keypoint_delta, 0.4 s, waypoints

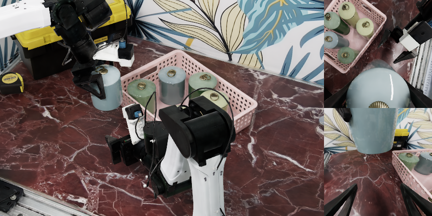R -102 962 973, -53 21 82, 84 1 54, 89. L -147 848 1027, 41 91 -9, -22 0 -98, 79. Camera 1060, -1 67 74, 100 1 0

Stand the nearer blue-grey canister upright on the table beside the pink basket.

R500500500500500500500500500 L436515466502502539483505459
